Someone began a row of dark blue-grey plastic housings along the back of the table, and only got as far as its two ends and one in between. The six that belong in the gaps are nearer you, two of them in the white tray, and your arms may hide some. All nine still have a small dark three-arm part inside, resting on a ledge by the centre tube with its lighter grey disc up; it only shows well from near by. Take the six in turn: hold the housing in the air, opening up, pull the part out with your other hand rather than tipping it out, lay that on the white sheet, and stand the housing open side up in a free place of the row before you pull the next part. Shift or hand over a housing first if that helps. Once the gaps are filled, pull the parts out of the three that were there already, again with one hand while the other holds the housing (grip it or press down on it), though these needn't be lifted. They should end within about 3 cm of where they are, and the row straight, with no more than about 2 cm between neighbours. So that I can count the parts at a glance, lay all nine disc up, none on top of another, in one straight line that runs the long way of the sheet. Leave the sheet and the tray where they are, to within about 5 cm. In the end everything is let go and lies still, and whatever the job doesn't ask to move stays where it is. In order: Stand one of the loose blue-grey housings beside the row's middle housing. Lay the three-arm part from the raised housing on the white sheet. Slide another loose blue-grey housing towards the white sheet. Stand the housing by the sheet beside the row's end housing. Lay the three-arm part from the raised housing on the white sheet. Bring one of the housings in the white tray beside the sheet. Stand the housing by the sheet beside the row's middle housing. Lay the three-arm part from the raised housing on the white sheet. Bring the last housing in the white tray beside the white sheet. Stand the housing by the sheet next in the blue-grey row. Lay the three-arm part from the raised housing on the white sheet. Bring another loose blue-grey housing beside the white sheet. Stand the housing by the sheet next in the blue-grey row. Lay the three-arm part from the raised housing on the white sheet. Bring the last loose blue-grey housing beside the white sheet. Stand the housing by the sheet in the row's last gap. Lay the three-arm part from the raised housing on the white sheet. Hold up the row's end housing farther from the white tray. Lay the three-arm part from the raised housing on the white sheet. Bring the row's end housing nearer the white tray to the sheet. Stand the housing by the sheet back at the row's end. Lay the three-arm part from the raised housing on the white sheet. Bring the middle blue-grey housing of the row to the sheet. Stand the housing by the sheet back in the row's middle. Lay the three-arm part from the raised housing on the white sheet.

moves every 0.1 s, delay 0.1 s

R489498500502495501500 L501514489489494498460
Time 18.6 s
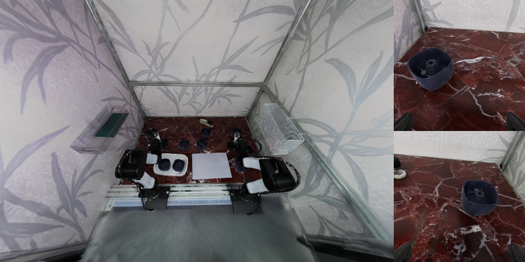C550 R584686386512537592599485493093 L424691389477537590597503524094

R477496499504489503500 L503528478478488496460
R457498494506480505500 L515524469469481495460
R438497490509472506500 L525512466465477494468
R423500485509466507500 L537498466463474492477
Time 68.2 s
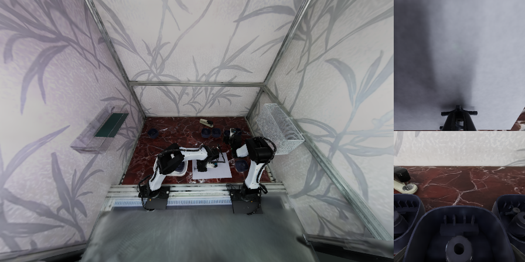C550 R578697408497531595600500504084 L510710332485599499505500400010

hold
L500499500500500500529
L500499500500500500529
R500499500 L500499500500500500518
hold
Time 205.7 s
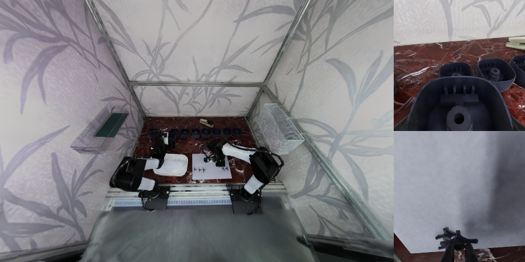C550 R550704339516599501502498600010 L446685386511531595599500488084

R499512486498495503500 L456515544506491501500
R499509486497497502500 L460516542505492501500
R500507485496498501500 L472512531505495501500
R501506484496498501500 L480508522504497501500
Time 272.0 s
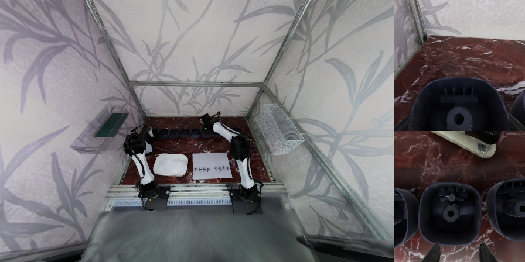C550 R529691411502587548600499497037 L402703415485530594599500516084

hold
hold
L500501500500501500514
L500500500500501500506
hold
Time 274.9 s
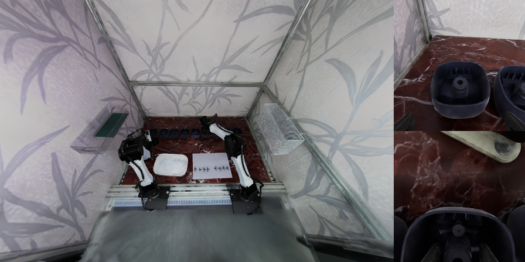C550 R527705419502588548600499497037 L404697399485529595599500516090

R497494502 L500502500
R497495502
R498495502
R498494502
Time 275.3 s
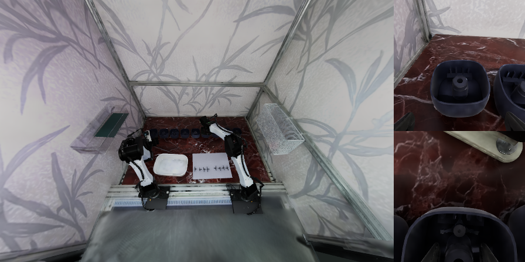C550 R527705419502588547600499498037 L404698399485530594599500516090

R498495502
R498495502
R498495502
R498495502
R499496502
R499497501
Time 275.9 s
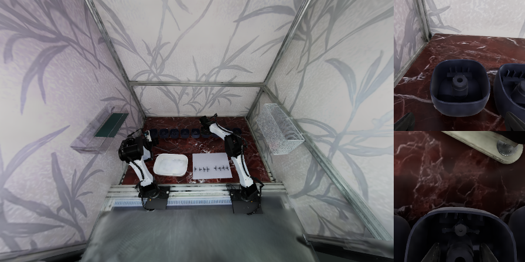C550 R526705420501588548600500498037 L404698399485530594599500516090

R500498501
R500498501
R500498501
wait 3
R500499500500500500494
R500499500500500500494
R500499500500500500487
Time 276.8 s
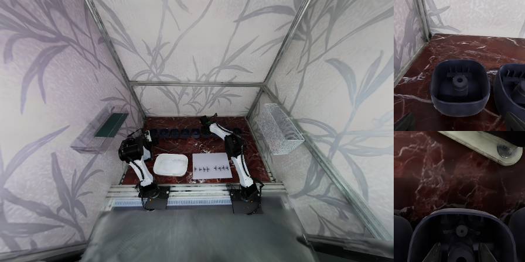C550 R526704420501588548600500498034 L404698399485530594599500516090

R501500500500500500487
R501500500500500500487
R500500500500500500487
R500500499500500500494
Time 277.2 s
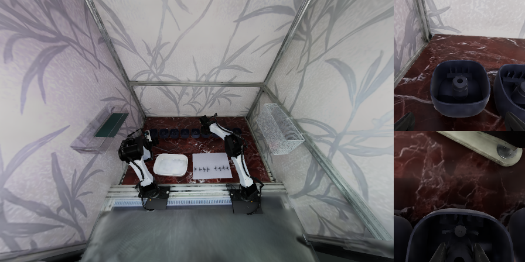C550 R526704420501588548600500498025 L404698399485530594599500516090

R500500499500500500494
R500494499500500500494 L502507493492495498500
R499488499501501500504 L504513486483490496500
R498479494502501501500 L514521472470485494500
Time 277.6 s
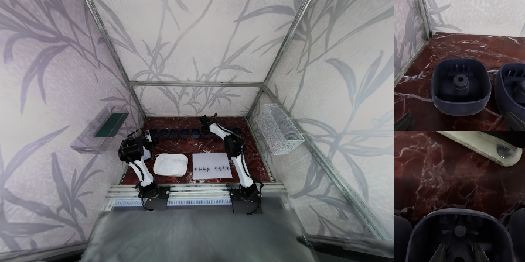C550 R526704420501588548600500498025 L404698399484533593598500517090

R497472490504501502500 L523531460460481492500
R498470478505501502500 L531529453454478490500
R497472466505501502500 L534525448451475490500
R492480457504497502500 L535516447452474488500
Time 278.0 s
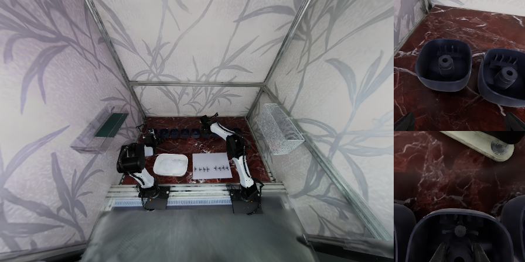C550 R527700415501588548600500499025 L415696395477557579596499528090

R489486456504493502500 L535510446453474488500
R480493456504481501500 L536507445454474486500
R470496456503469501500 L537506444454475485500
R457498457503456502500 L539510444453476483500
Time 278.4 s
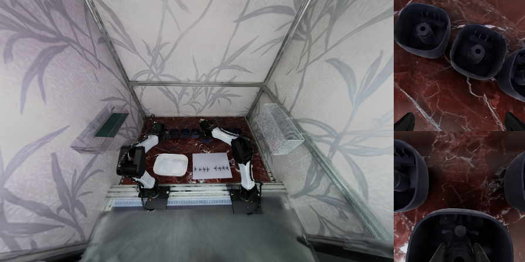C550 R523697396494588546599499514025 L433688391478584550588495547090

R449499456503447503500 L541511444453477482500
R452501462504450503500 L545508447455478479500
R457502467503456503500 L547503450457479477500
R470504479503471503500 L544502456461481478500
